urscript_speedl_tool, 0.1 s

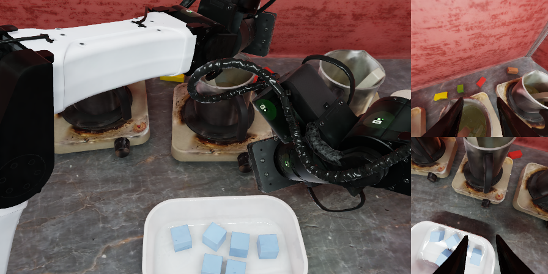R 105 446 356, -20 78 60, 94 -2 34, 40. L 86 356 588, 31 40 86, 94 -1 -34, 48. Camera 599, 2 74 67, 100 -2 0

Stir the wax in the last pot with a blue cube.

speedl(in_tool([0.027, 0.129, -0.020, 0.07, 0.12, -0.08]), a=5) # right
rq_move(140) # right
speedl(in_tool([-0.014, 0.012, -0.005, 0.00, 0.00, 0.00]), a=5) # left
rq_move(119) # left
